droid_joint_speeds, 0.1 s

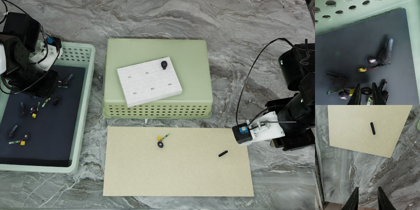R joints 5 77 58 -70 1 -95, 213 -285 117, 0 0 -100, 98 19 0, 30. L joints -7 108 69 -38 3 13, 376 246 34, 20 -8 -98, -35 -94 0, 17. Camera 4 9 712, 43 -6 -90, -3 -100 6

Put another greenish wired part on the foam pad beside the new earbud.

[0.00, 0.00, 0.00, 0.00, 0.00, 0.00, 0.69, 0.00, 0.00, 0.01, -0.01, 0.00, 0.00, 0.97]
